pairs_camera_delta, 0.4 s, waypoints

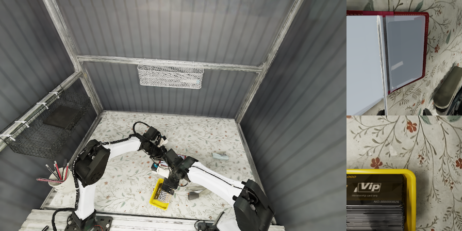R -27 339 727, -36 58 73, 32 -66 68, 95. L -39 262 837, 67 60 43, 70 -33 -63, 33. Camera 843, 3 -70 -71

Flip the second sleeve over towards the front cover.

R: position x=-11 y=+17 z=-13 rotation rx=-2.0 ry=+5.4 rz=-2.7 grip=+1 | L: position x=-1 y=+0 z=+2 rotation rx=+0.1 ry=-0.3 rz=+0.0 grip=+1
